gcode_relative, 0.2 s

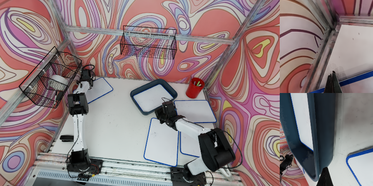R 357 -109 82, 59 40 -70, -57 -40 -71, 0. L 639 525 21, 54 52 -66, 37 -85 -37, 0. Camera -116 -9 881, 63 3 -78, 8 -100 3

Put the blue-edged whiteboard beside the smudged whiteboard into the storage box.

T1 G91 G1 X-0.2 Y0.5 Z-0.7 A-0.2 B0.3 C0.0 S0.0
T2 G91 G1 X-0.1 Y-0.5 Z-0.2
